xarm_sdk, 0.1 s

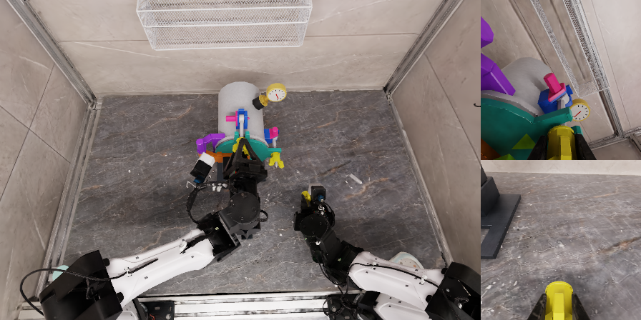R 288 -176 74, 91 -1 -43, 0 -100 1, 21. L 345 14 291, 100 1 2, -2 -43 90, 21. Camera 33 30 838, 45 -2 -89, -4 -100 0
right.set_servo_cartesian([287.7, -175.7, 74.0, 178.9, -64.8, 0.9])
right.set_gripper_position(194)
left.set_servo_cartesian([345.4, 14.3, 290.9, 88.7, -25.2, 91.0])
left.set_gripper_position(197)

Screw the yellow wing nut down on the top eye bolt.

right.set_servo_cartesian([287.6, -175.8, 73.9, 178.6, -64.8, 1.1])
right.set_gripper_position(93)
left.set_servo_cartesian([347.2, 14.3, 291.8, 87.5, -51.7, 92.4])
left.set_gripper_position(92)
